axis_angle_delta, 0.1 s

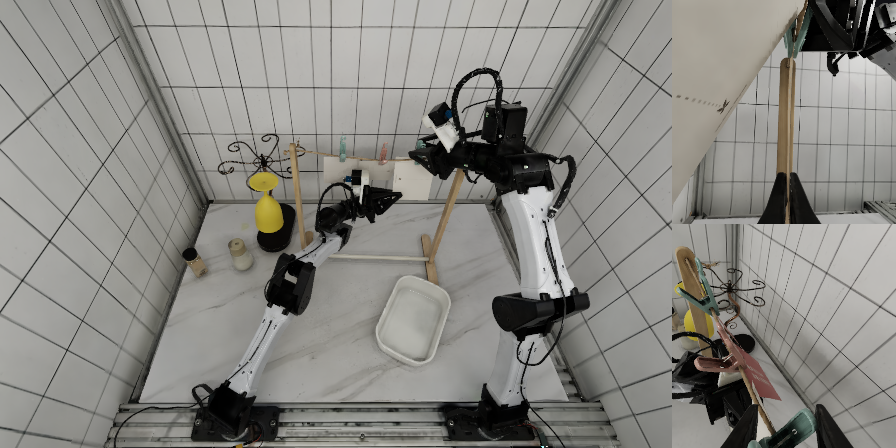R 478 -126 461, 65 68 -33, 76 -61 25, 38. L 483 -100 306, -9 -87 49, -99 12 2, 1. Camera -117 67 896, 64 0 -76, 0 -100 0

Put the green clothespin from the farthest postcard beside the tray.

right rotation: -0.22 0.66 0.72 0.1; gripper: 3.2
left gripper: 0.0
